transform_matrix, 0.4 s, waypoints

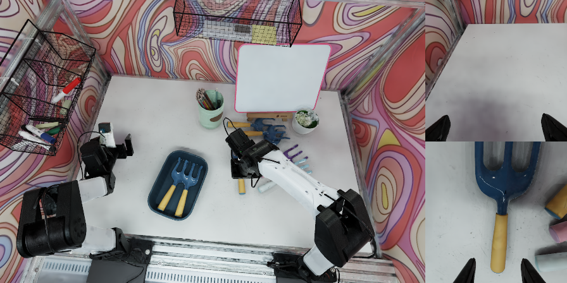R 288 -83 78, 12 3 -99, 14 -99 -1, 44. L 382 402 86, 89 13 -43, 12 -99 -6, 92. Camera 35 18 857, 42 2 -90, 9 -100 2
right matrix: 0.983 0.138 0.121 0.288 0.136 -0.990 0.028 -0.083 0.124 -0.011 -0.992 0.078; gripper: 0.044
left matrix: 0.432 0.117 0.894 0.382 0.000 -0.992 0.130 0.402 0.902 -0.056 -0.429 0.086; gripper: 0.092

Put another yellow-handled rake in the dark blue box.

right matrix: 0.989 0.097 0.108 0.294 0.098 -0.995 0.001 -0.086 0.108 0.010 -0.994 0.014; gripper: 0.045
